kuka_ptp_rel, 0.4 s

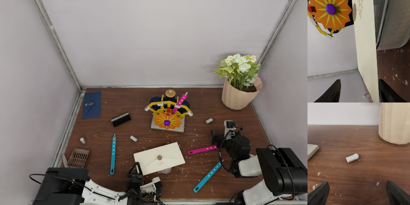R joints 0 90 11 62 -2 0, 358 -296 69, 93 6 -36, 6 -100 -2, 92. L joints -93 81 22 -28 -79 4, 157 133 91, 98 -5 -20, -20 3 -98, 60. Camera -126 46 885, 65 1 -76, 0 -100 -2

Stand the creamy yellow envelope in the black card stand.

L: PTP_REL {A1 5.00, A2 -3.91, A3 -7.52, A4 24.30, A5 1.88, A6 21.24}
L: GRIP(59.6)
